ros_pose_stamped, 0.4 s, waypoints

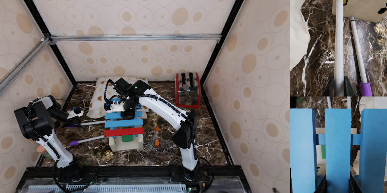R 244 50 243, 8 35 -93, 99 8 12, 32. L 277 360 82, -6 -65 -76, -98 -13 18, 14. Camera -151 -56 866, 64 -1 -76, -1 -100 0
right_pose: {position: {x: 0.2438, y: 0.0500, z: 0.2431}, orientation: {x: -0.659, y: -0.730, z: -0.159, w: 0.087}}
right_gripper: {position: 0.0319}
left_pose: {position: {x: 0.2767, y: 0.3595, z: 0.0823}, orientation: {x: 0.724, y: -0.594, z: 0.198, w: 0.288}}
left_gripper: {position: 0.0145}

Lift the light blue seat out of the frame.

right_pose: {position: {x: 0.2443, y: -0.0003, z: 0.2450}, orientation: {x: -0.677, y: -0.718, z: -0.104, w: 0.123}}
right_gripper: {position: 0.0214}
left_pose: {position: {x: 0.2992, y: 0.3568, z: 0.0597}, orientation: {x: 0.746, y: -0.575, z: 0.241, w: 0.233}}
left_gripper: {position: 0.0000}
